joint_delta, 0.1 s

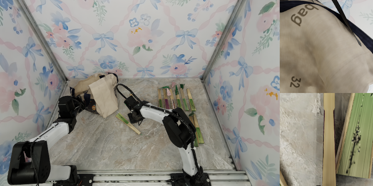R joints 41 119 85 -37 6 17, 357 -15 28, 31 13 -94, 40 -92 0, 13. L joints 3 80 39 22 -4 -117, 426 330 178, 94 10 -33, 25 47 85, 7. Camera -120 -40 889, 63 0 -78, -1 -100 0

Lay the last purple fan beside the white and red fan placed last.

R495445527416503508487 L500500500500500500493
